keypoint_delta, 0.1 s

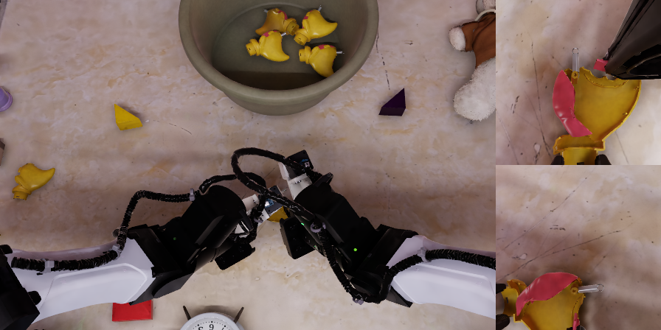R 35 808 265, -42 71 56, 88 16 46, 3. L -36 817 256, 42 75 51, 51 27 -81, 22. Camera 850, -4 92 39, 100 4 0

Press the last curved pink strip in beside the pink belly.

R499503502503500503495498498 L500500500497499504503502496
